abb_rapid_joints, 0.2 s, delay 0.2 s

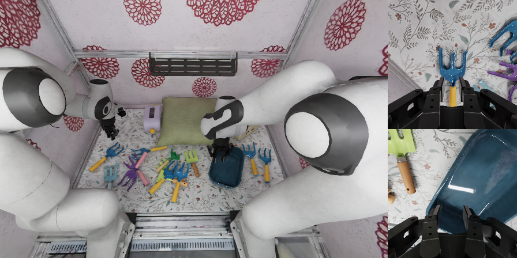R joints 25 -7 -6 -157 9 132 -43, 284 -181 118, -34 2 -94, 18 -98 -8, 34. L joints 0 3 8 -143 16 139 -13, 426 401 129, -14 17 -97, -58 -81 -5, 23. Camera -129 -35 868, 63 -2 -78, -2 -100 1
T_ROB_R: MoveAbsJ [24.8,-6.8,-5.5,-157.4,8.7,132.1,-43.5], vmax, fine, tool0;
T_ROB_R: g_MoveTo 34.0;
T_ROB_L: MoveAbsJ [0.3,3.3,8.3,-143.3,15.8,138.8,-13.5], vmax, fine, tool0;
T_ROB_L: g_MoveTo 22.6;

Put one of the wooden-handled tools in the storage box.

T_ROB_R: MoveAbsJ [29.3,0.1,-0.5,-150.5,10.1,129.3,-36.6], vmax, fine, tool0;
T_ROB_R: g_MoveTo 34.5;
T_ROB_L: g_MoveTo 22.4;
